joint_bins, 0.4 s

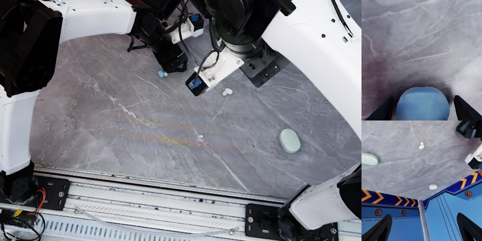R joints 47 89 100 -90 29 -90, 256 -149 266, 48 -21 -85, 67 71 20, 88. L joints -33 125 91 -33 11 22, 407 7 20, 23 -36 -90, -84 -55 0, 79. Camera -99 -70 701, 42 5 -91, 13 -99 0

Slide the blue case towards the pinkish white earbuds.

128 128 128 128 128 128 244 129 129 129 127 129 130 146
